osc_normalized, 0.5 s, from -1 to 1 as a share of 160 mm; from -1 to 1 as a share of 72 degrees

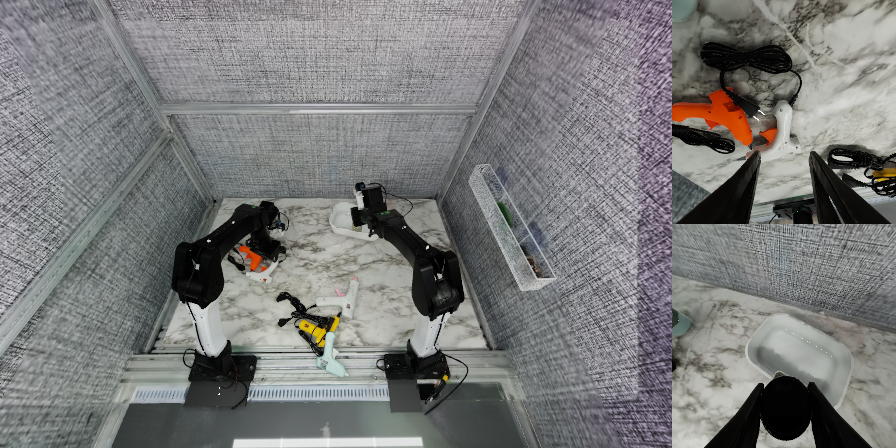R 496 -144 190, 72 23 -65, 31 -95 0, 41. L 360 203 90, -1 1 -100, -44 -90 0, 52. Camera -125 -48 887, 63 -1 -78, -1 -100 0

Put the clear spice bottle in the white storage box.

[0.348, -0.277, -0.048, -0.001, 0.002, -0.081, 1.00, -0.007, -0.001, -0.376, -0.006, 0.000, 0.001, -0.18]
